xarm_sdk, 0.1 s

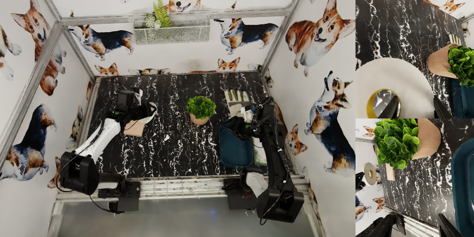R 220 -220 205, 44 63 -64, -19 -63 -75, 58. L 341 142 193, 54 -53 -66, -11 -82 56, 44. Camera -191 1 983, 52 1 -86, -3 -100 -3
right.set_servo_cartesian([219.6, -219.5, 204.9, -130.5, -9.2, -27.2])
right.set_gripper_position(534)
left.set_servo_cartesian([341.4, 141.7, 193.5, 139.4, -30.2, 15.4])
left.set_gripper_position(403)

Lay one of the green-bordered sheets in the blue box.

right.set_servo_cartesian([197.0, -312.2, 166.9, -151.3, -12.8, -15.1])
left.set_servo_cartesian([366.8, 207.7, 130.1, 170.0, -36.8, -2.6])
left.set_gripper_position(0)
